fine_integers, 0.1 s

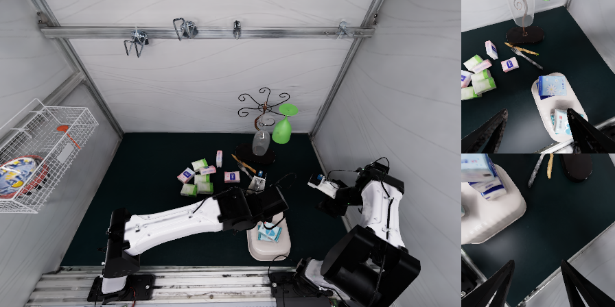R 244 -406 165, 36 27 -89, 80 -58 14, 70. L 223 -146 218, 62 -24 -75, -37 -93 -1, 88. Camera -55 -60 793, 64 -1 -77, -2 -100 0
24423,-40601,16468,-26355,-13970,-6985,6966,22265,-14606,21757,27762,-5321,10497,8758

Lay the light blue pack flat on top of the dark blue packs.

24403,-40587,16440,-26350,-13959,-6965,7026,22193,-14471,21809,27784,-5323,10462,8864
